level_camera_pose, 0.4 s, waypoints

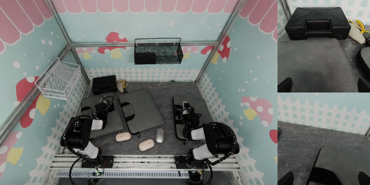R 336 764 483, -5 17 98, 99 -14 8, 92. L -273 789 531, -16 38 91, 99 0 17, 92. Camera 883, 0 77 63, 100 0 0
R584691371495517598599486508092 L432697383484538591599500517092

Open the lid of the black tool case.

L441694425482559579598501522092
